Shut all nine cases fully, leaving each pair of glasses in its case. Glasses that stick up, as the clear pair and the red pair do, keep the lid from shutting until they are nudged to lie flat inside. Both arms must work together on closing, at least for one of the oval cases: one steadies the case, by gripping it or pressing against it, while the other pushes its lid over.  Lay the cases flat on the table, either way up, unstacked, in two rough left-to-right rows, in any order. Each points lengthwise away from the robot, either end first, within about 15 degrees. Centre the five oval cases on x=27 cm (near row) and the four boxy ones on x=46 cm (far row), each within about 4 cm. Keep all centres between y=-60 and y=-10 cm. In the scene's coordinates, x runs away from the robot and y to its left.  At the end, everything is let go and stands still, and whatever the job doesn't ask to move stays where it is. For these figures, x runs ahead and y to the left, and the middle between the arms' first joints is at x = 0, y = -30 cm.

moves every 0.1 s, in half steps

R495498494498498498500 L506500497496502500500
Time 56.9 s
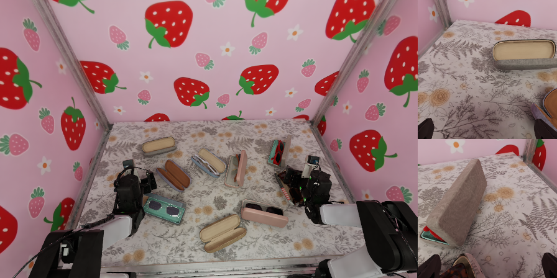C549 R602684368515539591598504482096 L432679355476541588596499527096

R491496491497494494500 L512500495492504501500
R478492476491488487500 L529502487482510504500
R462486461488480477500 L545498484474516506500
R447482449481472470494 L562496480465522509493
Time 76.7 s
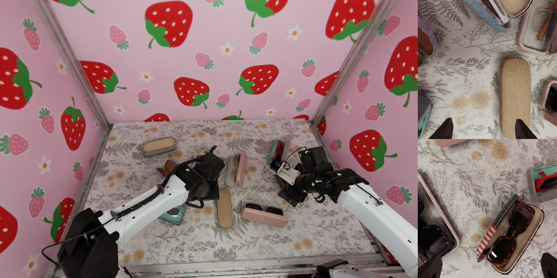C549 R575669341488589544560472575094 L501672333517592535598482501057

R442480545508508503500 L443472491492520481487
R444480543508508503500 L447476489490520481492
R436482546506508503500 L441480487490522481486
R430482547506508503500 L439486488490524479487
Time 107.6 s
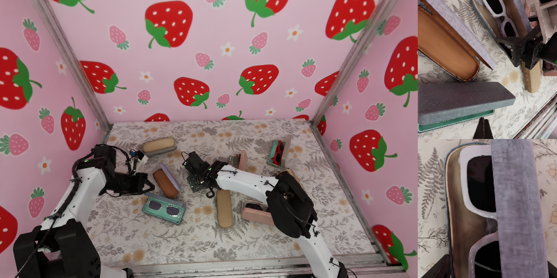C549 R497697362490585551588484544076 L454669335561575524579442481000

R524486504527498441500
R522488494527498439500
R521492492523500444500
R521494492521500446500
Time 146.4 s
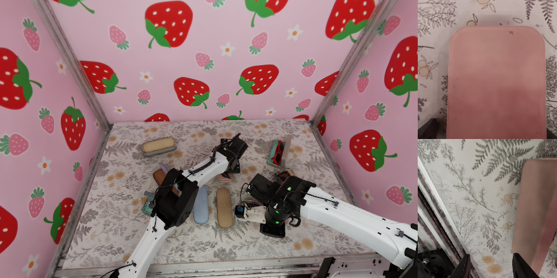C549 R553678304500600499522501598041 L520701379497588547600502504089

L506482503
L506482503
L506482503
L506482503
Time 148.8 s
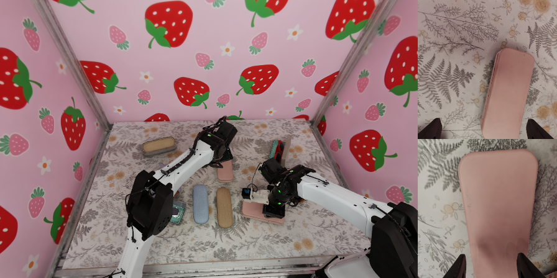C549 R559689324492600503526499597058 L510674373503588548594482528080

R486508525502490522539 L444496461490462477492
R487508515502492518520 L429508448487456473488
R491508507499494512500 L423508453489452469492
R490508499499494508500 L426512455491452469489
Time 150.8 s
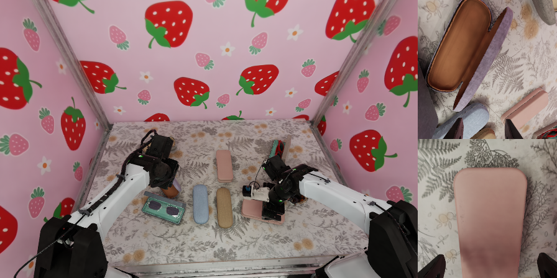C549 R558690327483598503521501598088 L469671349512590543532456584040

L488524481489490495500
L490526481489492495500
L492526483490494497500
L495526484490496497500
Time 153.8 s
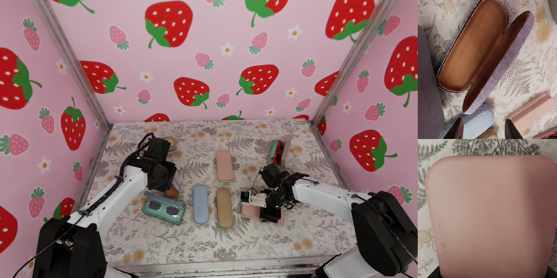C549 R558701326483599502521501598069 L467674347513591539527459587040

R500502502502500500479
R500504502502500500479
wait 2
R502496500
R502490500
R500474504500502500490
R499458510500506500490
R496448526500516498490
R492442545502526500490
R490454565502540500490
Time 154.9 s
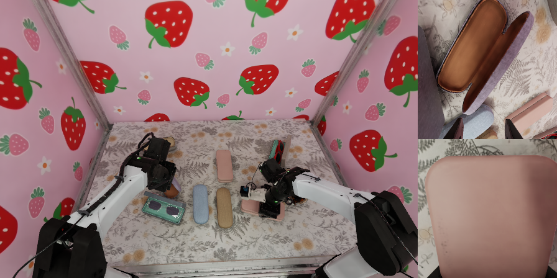C549 R557696331484599504527500596069 L467674347513591539527459587040

R492472571498550498490
R493484573496558496490
R491484575498560496490
R489480579500562498490
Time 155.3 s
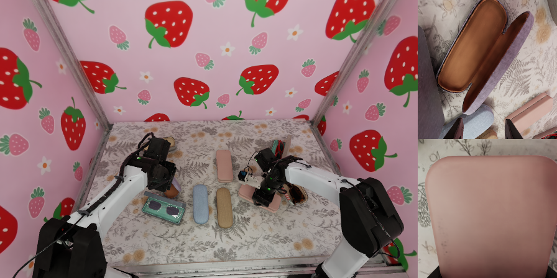C549 R555696342488599506551501586069 L467674347513591539527459587040

R492478583500562498490
R492480583502564500490
R493480581502564500490
R493480577502564500490
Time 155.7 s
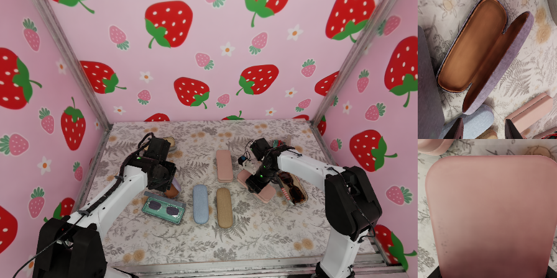C549 R554696354491599509574501568069 L467674347513591539527459587040

R493480579502564502490
R493480581504564502490
R495480581504564502490
R495480581504564500490
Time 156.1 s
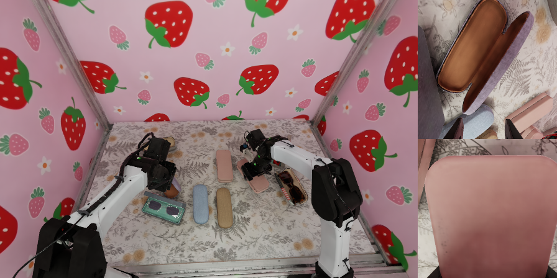C549 R552696367493599512590501543069 L467674347513591539527459587040

R493480581504564500490
R497488573504558500490
R499496560504552500490
R505496536502538500490
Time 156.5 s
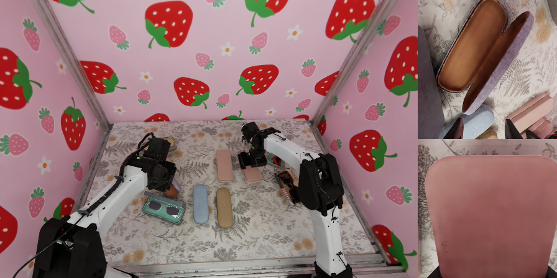C549 R550698378497599515598501519069 L467674347513591539527459587040

R506502524502528498504
R506504520502520500500
R502504522504514500500
R500504522506510499500
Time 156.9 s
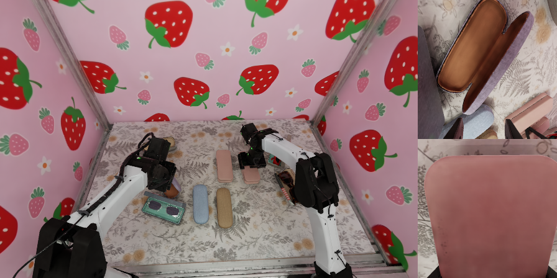C549 R551701378498599513599500510069 L467674347513591539527459587040

R502504522508508499500
R502504518506506499500
R503502516506506499500
R503502512504504498500
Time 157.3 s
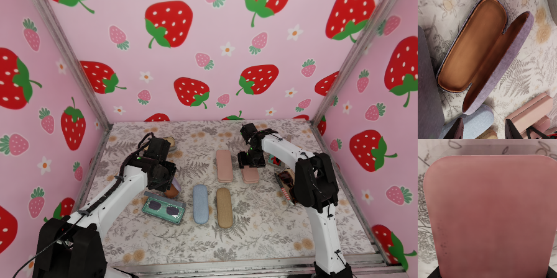C549 R550702379498599514600501509069 L467674347513591539527459587040

R503502510504504498521
R501500508504504498521
R501492508502504498513
R500486504
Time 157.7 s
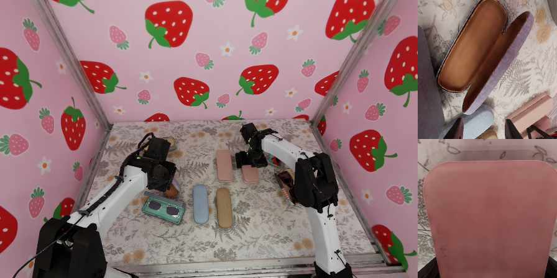C549 R550702380498599515600501508089 L467674347513591539527459587040

R503484506
R501484506
R501486506
R500488504
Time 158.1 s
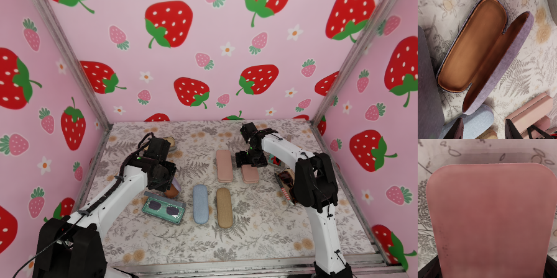C549 R550701380498599516600501508089 L467674347513591539527459587040

R500488504
R501488506
R502492504
R502496502
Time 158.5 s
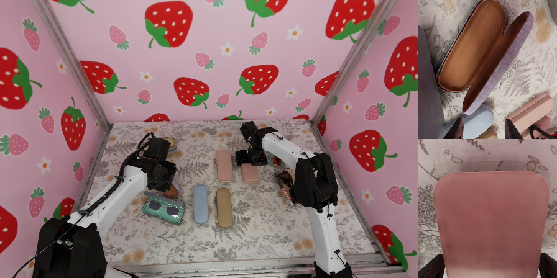C549 R550700381499599516600500507089 L467674347513591539527459587040

hold
hold
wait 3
R500494502 L500508500
R500486500 L500514498
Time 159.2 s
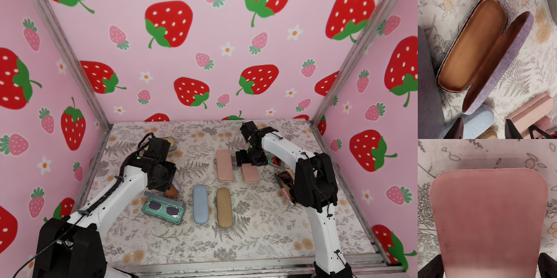C549 R551699381499599516600500507089 L467674347513591539527459587040

R500466500 L499534488500502500500
R502450498 L496552478
R515430491500498504500 L488562459498504500500
R528418481499496506500 L485550449
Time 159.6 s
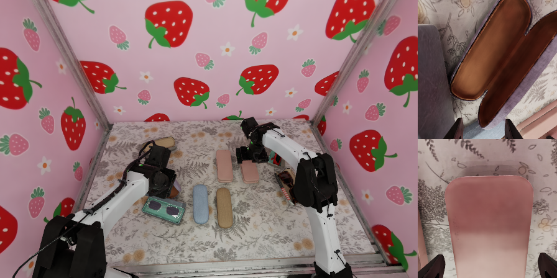C549 R551695381499599515600500507089 L466683342512593536527463589040

R526432480499496506500 L491520467508506497500
R536418475503492512500 L493504467506504499500
R539412470505488516500 L493502463502504502500
R539420466503486516500 L492508455
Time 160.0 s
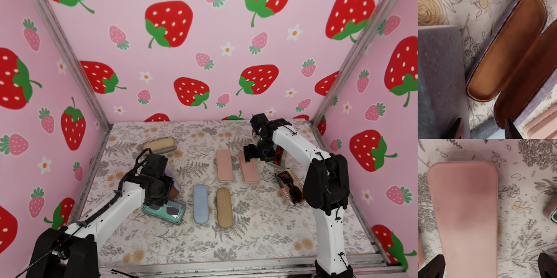C549 R558686379496599515600503507089 L464684338512592538527460588040

R547430464502486518500 L491514449487502511510
R554446457500484520500 L495518448480502518510
R540464456497486516500 L498518454480500518506
R544470458502484518500 L500518458472498523511
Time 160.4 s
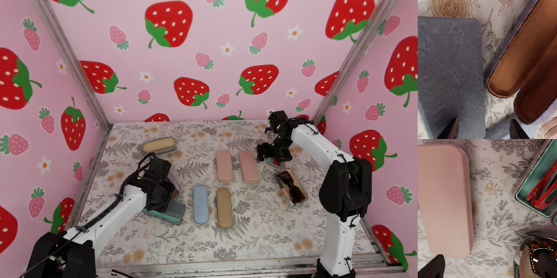C549 R569681374491599513599508508089 L464686332507595531531468590052

R546474458504482520500 L500518460465494529510
R554482451504480522505 L502520460461494534516
R560480458508482523505 L500520454459492534511
R563482462510482523500 L489518451465492529520
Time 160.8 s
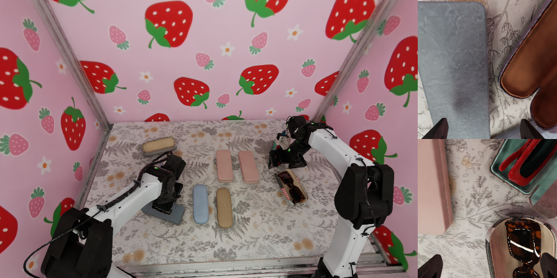C549 R581682367484598509598515511093 L468688329494599515533487593073

R555484463512480523500 L486512455472492525515
R528482475512480519500 L482506461480494518508
R520482476512480519500 L485504469487496513500
R518482478512482517500 L486502477491498511500
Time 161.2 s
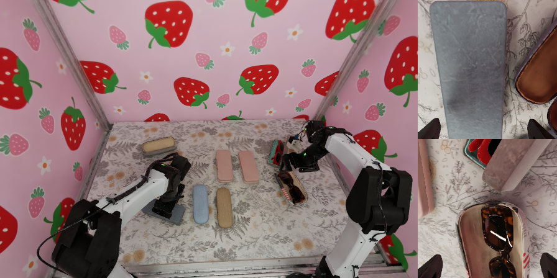C549 R590682363477597509596522515093 L467689327487599508532496595084

R520484472512484517500 L490502481493498509500
R516482478511488515500 L490502481493500507500
R510482481511488513500 L492502483493500507500
R505482486511488513500 L493504485494500505500
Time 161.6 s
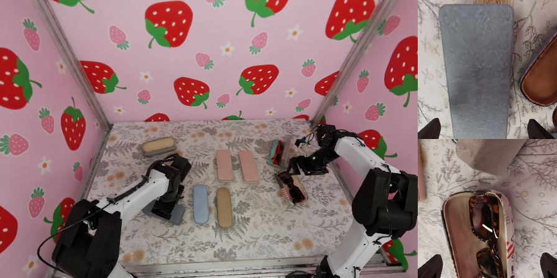C549 R596683360473596509595525517093 L466689325485599507531499595084

R501482484509488513500 L495504490
R501482484509490511500 L497502494
R501482484509490511500 L498502496
R496482482507492511500 L500502496
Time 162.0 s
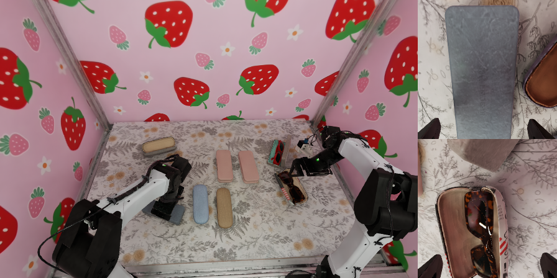C549 R598683359471595510594527520093 L466689325484599505531500595084

R494482482507492511500
R494482482507492511500
R492482481505492510500
R488482483505492510500
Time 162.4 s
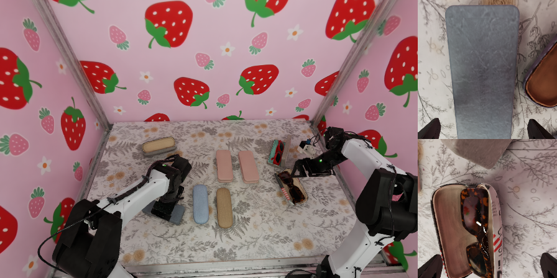C549 R600683359469595510594528521093 L466689324484599505531500595084

R485480485505494510500
R483480486505494510500
R483480486505496508500
R483480488505496508500
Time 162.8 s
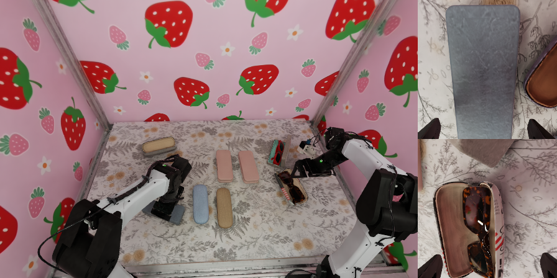C549 R600683358468594510593529522093 L466689324484599505531500595084

R487484489505496508500
R491490493503498506500
R493498495
R498502496
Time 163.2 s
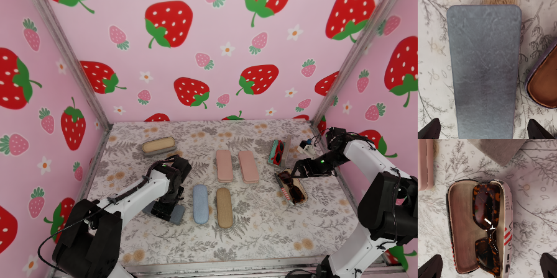C549 R598681357465593511592531524093 L466689324484599505531500595084

hold
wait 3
L500508502
L500514500
L502534502
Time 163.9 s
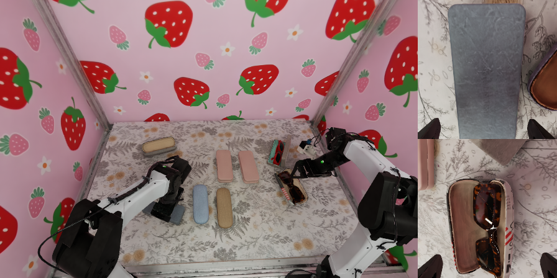C549 R598681357465593511592532524093 L465690323483599505531501595084

L502550504
L505556506502498500500
L507554509
L507536515
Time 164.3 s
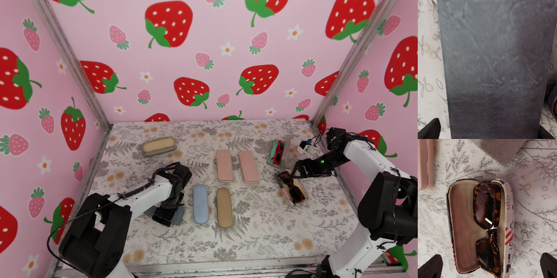C549 R598681357465593511592532524093 L465699322482598502531503595084

L507522515506498497500
L505510516506498497500
L503506512
L503504506502500498460
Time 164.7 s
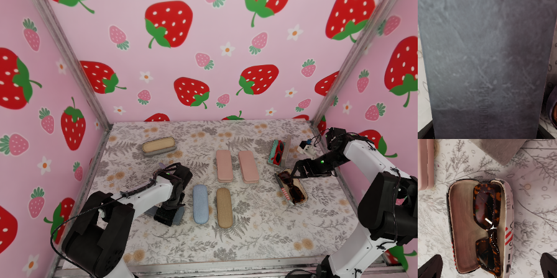C549 R598681357465593511592532524093 L466700324483599505530501595075

L500504504500500500460
L500504504500500500477
L500504502500500500478
L500504502500500500478
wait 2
L500496502
L500490502
L500468502
L500448502
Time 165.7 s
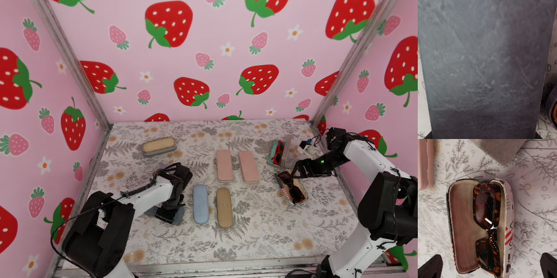C549 R598681357465593511592532524093 L466700324483598504530501595066

L505420510500506498490
L507398515502512498490
L512382525502526496490
L516374527500538496490
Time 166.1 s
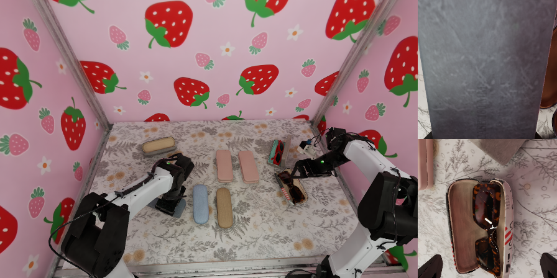C549 R598681357465593511592531524093 L468689328484599506536500593066

L521380532498548496490
L523390534496556498490
L526420538492558499490
L530446543490558501490
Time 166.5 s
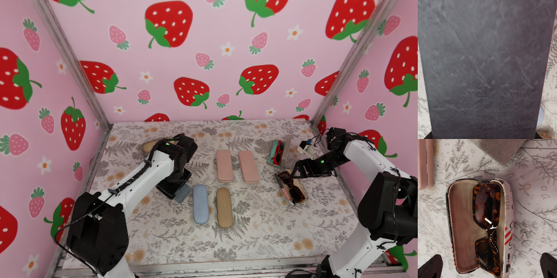C549 R598681357465593511592531524093 L473674338488599511556498583066

L535466551490556501490
L538474559494554501490
L542476564498554498490
L542476566500554498490
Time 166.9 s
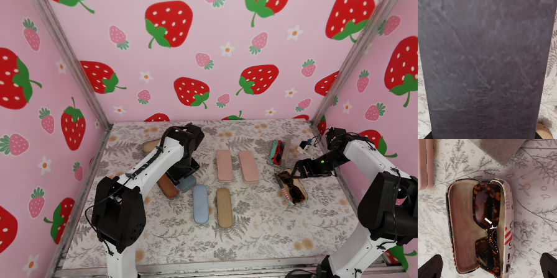C549 R598681357465593511592531524093 L479673349490599510575501567066

L544478568500554498490
L544478568502554498490
L542492560502556498490
L539504553502556498490
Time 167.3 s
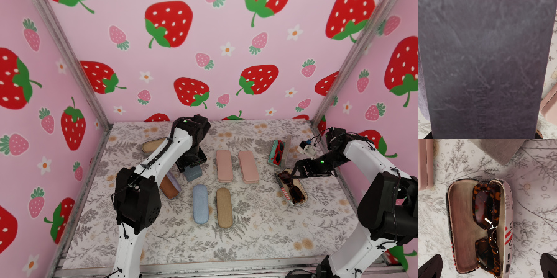C549 R598681357465593511592531524093 L485675361493599512588501547066

L534524543502554498490
L534538543504554498490
L532546543508552497490
L535550549510550495490
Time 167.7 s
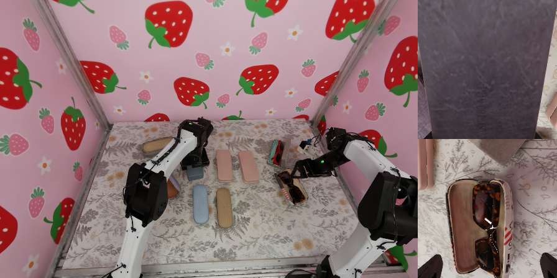C549 R598681357465593511592531524093 L488684366494599510597503525066

L530556541510542495490
L527556536509534493490
L522540526509524493490
L520526524511516493490
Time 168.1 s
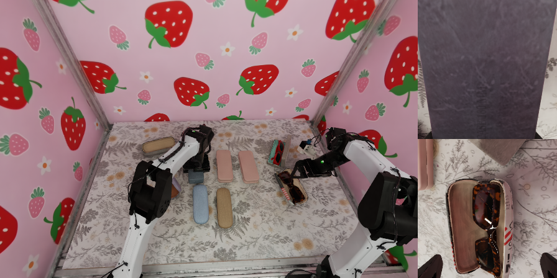C549 R598681357465593511592531524093 L490696368495599510599504512066

L518516524513510493490
L516514523511508493490
L516508519509506493490
L514506517507506493490
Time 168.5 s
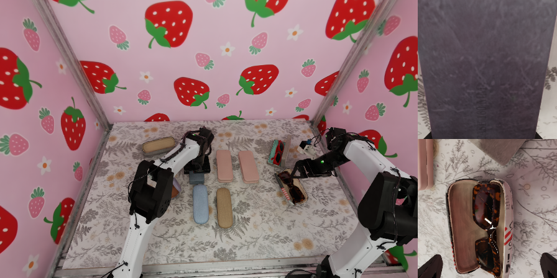C549 R598681357465593511592531524093 L491699370496599513599502510066

L511510513506506495490
L511508509506506495490
L509506507504506496490
L509504505502504496490
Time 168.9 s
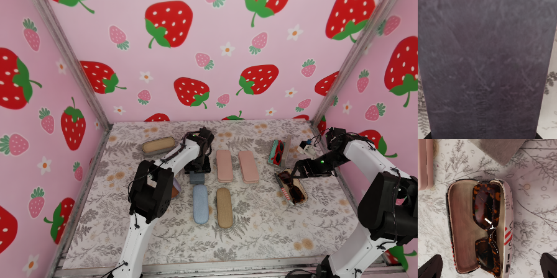C549 R598681357465593511592531524093 L491700370497599514600502510066

L507504505502504496520
L505504508502506496520
L505496508502506496517
L503484506
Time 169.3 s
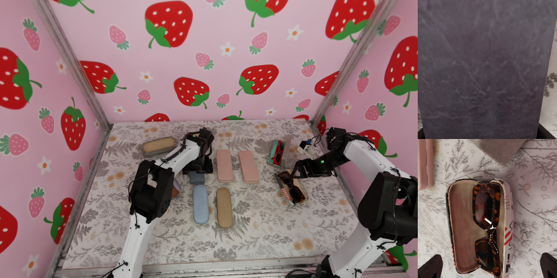C549 R598681357465593511592531524093 L491701370498599514600501508085

L504480504
L504480504
L505480506
L505480506
L505480506
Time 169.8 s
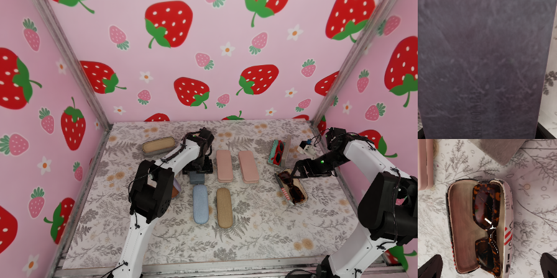C549 R598681357465593511592531524093 L492701370498599514600501507085

L505482506
L502486504
L502488504
L502490502
